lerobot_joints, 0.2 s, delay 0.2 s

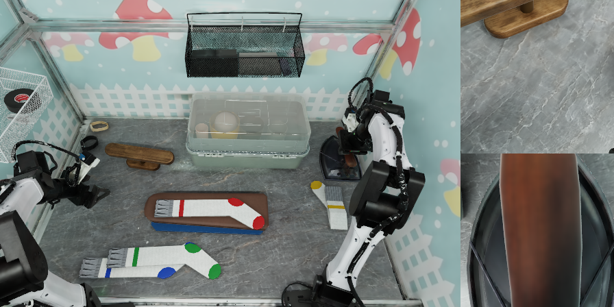R joints -23 113 106 -68 -7 -18, 413 -457 168, 28 -1 -96, -8 -100 -2, 27. L joints 22 91 59 -36 35 54, 358 349 116, 51 -41 -76, -62 -79 1, 90. Camera -114 -30 871, 61 -6 -79, -7 -100 2
{"right_j1.pos": -22.8, "right_j2.pos": 113.4, "right_j3.pos": 106.4, "right_j4.pos": -67.9, "right_j5.pos": -6.6, "right_j6.pos": -17.7, "right_grip.pos": 29, "left_j1.pos": 22.1, "left_j2.pos": 90.8, "left_j3.pos": 59.2, "left_j4.pos": -35.6, "left_j5.pos": 34.8, "left_j6.pos": 54.2, "left_grip.pos": 95}

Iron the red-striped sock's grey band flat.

{"right_j1.pos": -27.1, "right_j2.pos": 96.3, "right_j3.pos": 88.3, "right_j4.pos": -66.0, "right_j5.pos": -11.2, "right_j6.pos": -31.8, "right_grip.pos": 0, "left_j1.pos": 22.1, "left_j2.pos": 90.8, "left_j3.pos": 59.2, "left_j4.pos": -35.6, "left_j5.pos": 34.8, "left_j6.pos": 54.2, "left_grip.pos": 95}
